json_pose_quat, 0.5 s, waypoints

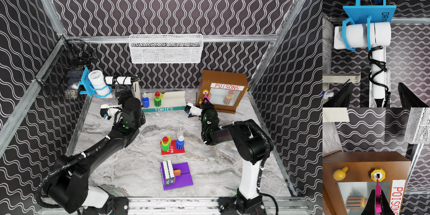R 507 -193 163, 99 -11 1, -1 0 100, 7. L 407 242 332, 86 51 0, 0 0 100, 74. Camera -122 51 888, 62 1 -78, 0 -100 -1
{"right": {"position": [0.507, -0.193, 0.163], "rotation": [0.528, 0.524, 0.468, 0.477], "gripper": 0.007}, "left": {"position": [0.407, 0.242, 0.332], "rotation": [0.350, 0.348, 0.615, 0.615], "gripper": 0.074}}

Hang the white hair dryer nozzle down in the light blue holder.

{"right": {"position": [0.516, -0.197, 0.163], "rotation": [0.532, 0.528, 0.463, 0.473], "gripper": 0.000}, "left": {"position": [0.407, 0.242, 0.331], "rotation": [0.348, 0.350, 0.615, 0.615]}}
